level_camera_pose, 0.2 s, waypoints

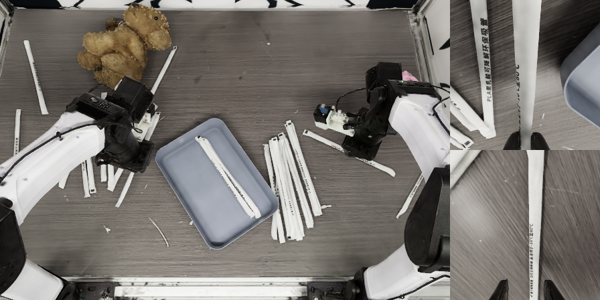R 294 786 273, -2 100 -1, 48 2 88, 27. L -199 777 232, -1 100 -2, 95 0 -32, 7. Camera 843, 0 95 32, 100 0 0
R573697318498600499548502588027 L450694308499600498595500468007

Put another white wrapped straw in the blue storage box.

R576698319500600498546502589027 L450694308499600498595500468006
